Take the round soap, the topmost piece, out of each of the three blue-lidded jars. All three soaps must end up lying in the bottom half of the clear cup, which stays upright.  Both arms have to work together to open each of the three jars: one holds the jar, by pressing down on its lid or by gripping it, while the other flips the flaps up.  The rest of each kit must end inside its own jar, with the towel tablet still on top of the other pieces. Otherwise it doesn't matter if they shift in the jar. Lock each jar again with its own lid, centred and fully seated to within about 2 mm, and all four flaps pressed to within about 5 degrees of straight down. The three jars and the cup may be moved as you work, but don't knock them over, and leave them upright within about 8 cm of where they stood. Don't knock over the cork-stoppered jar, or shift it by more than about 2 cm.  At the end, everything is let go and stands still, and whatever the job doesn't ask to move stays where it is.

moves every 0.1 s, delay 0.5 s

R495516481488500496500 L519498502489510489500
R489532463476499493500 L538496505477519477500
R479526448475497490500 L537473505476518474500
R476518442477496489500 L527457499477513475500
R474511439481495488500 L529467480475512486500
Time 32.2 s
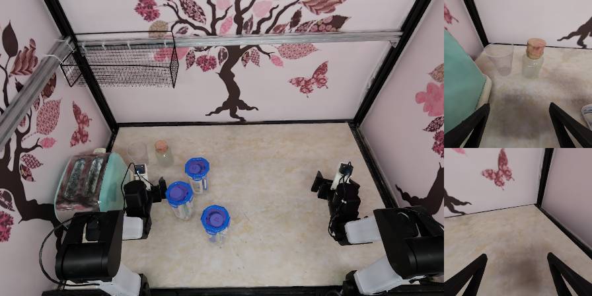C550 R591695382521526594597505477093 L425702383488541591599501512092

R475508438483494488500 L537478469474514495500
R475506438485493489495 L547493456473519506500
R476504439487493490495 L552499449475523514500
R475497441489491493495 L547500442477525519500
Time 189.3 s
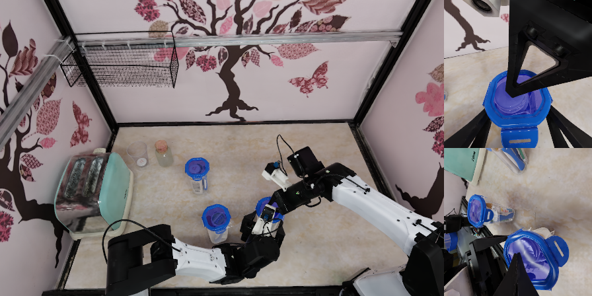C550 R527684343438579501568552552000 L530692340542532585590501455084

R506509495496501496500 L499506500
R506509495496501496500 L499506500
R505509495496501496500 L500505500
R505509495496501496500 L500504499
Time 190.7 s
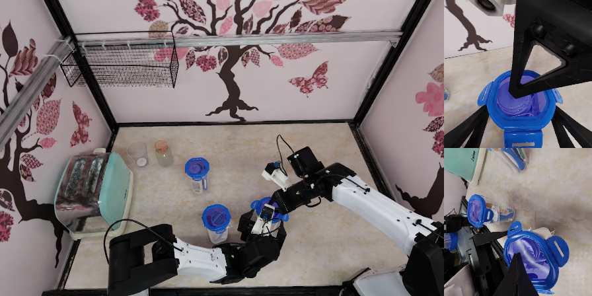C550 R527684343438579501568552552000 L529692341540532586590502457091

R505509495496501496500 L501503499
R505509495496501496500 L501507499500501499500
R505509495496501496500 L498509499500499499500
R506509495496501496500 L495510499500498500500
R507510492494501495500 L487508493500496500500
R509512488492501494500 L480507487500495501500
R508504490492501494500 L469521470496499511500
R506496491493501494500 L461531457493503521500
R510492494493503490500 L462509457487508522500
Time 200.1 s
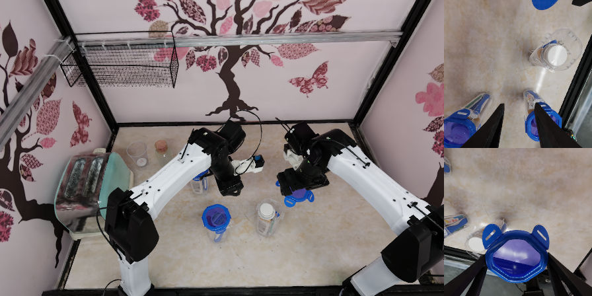C550 R552675356493599513597504524086 L506677356529596505522498402047

R507504512501507498490 L512505488497510500500
R503500508502504498504 L502501492496505500500
R502499507502503498500 L499499496496502500500
R502499507501503499490 L499499496496502500500
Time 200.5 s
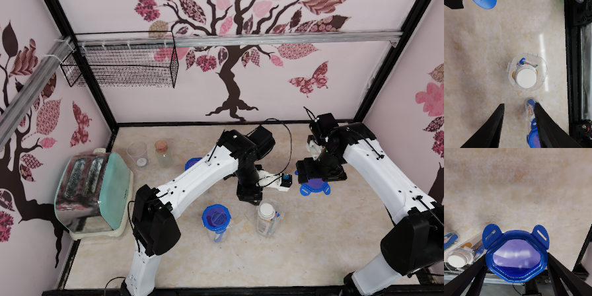C550 R566676364496599515600503506086 L523677348529596495481501402047

R502499506501503499490 L500500496496501500500
R501500505501502499504 L500502497497501500500
R502502502 L500502498
R501502501499501499490
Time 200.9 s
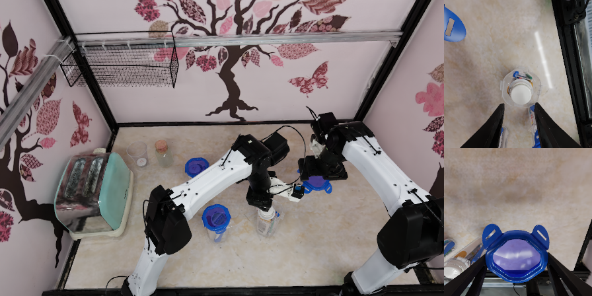C550 R568678366498599515600502501086 L528679345528596493469502405047

hold
R500501500499500500504
hold
R500499499500499500490
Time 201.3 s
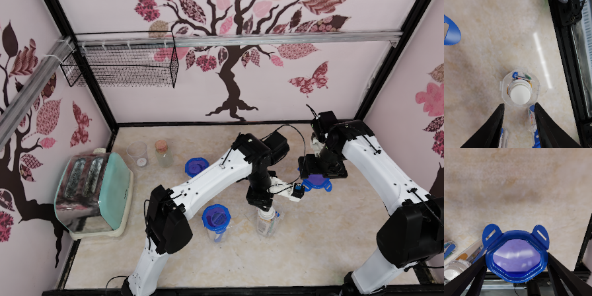C550 R568678368499599516600501499086 L528679345528596491468500405047

hold
R500499499500500500504
hold
R500499499500500500490
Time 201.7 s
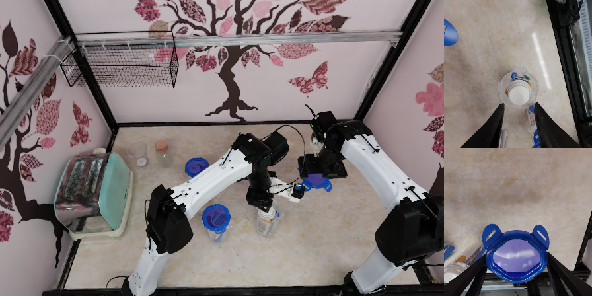C550 R568679368500599515600500499086 L528679344528595490468499405047

hold
R500499499500500500504 L503504502501500499500
L505507503501500498500
R500499499500500500490 L503511500500500500500
